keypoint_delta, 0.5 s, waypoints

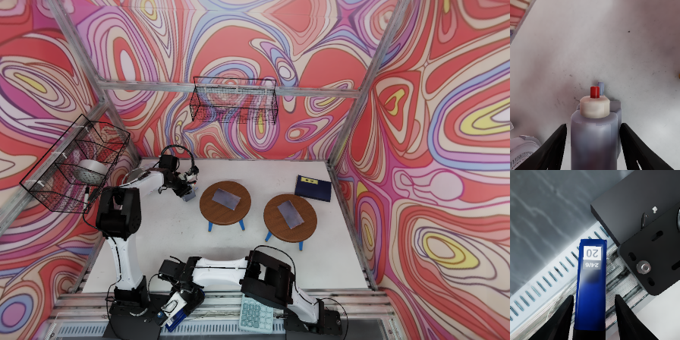R -218 884 135, -28 90 -33, -76 0 65, 48. L -314 849 635, 19 89 42, 66 21 -72, 63. Camera 915, 3 74 67, 100 -4 0

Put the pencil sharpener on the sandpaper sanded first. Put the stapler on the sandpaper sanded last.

R499499500465501531538501468 L500500500467488538534509464
